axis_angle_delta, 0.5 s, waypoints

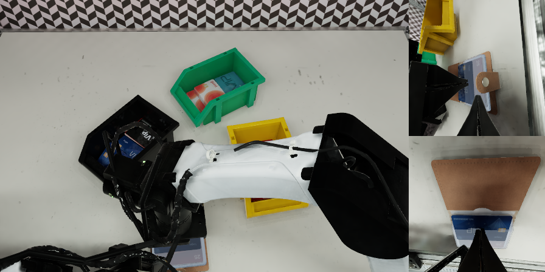R 144 51 23, 4 3 -100, 11 -99 -3, 0. L 100 79 23, 56 -53 -64, -76 -1 -65, 0. Camera -122 -3 715, 58 0 -81, 0 -100 0

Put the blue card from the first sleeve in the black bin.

right position: 2.5 -0.2 -1.6; rotation: -0.90 -0.42 0.10 2.0
left position: 0.0 0.2 -0.2; rotation: 0.98 0.19 -0.09 1.3
